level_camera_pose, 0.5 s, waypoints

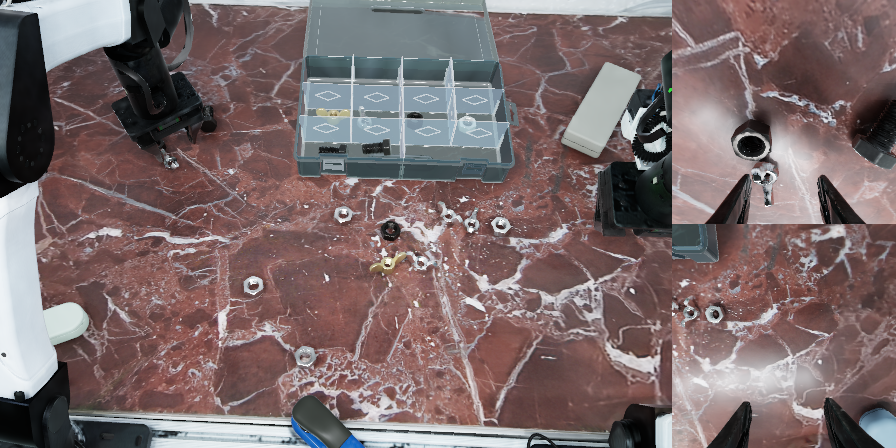R 316 567 356, 2 96 28, 100 -1 -5, 49. L -227 679 553, 4 100 3, 84 -5 54, 46. Camera 708, 0 85 53, 100 0 0
R579642339502596528600499495049 L443670388504600503584495554046

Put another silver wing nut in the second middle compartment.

R579642339502596528600499495050 L441673385499600498583502555046
